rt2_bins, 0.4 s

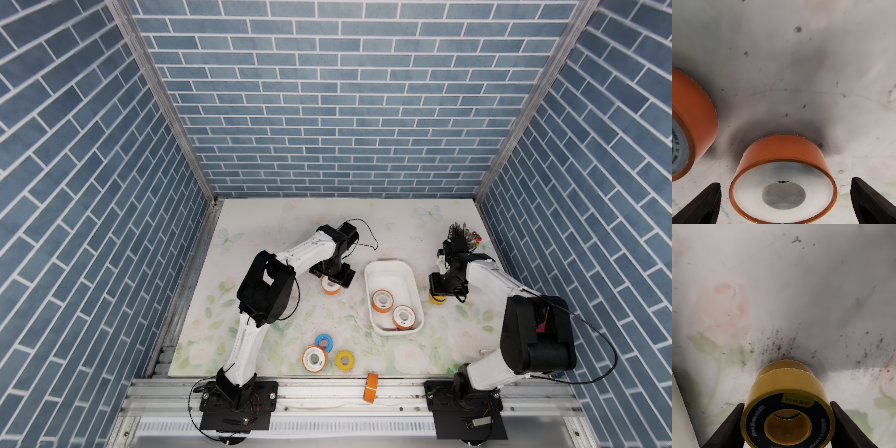R 293 -305 43, 17 -1 -99, -2 -100 1, 55. L 339 54 34, 1 -1 -100, -43 -90 0, 92. Camera -115 50 901, 63 -1 -78, 0 -100 1

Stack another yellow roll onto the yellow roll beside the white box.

0 128 128 128 128 129 128 219 128 128 128 129 130 128 0
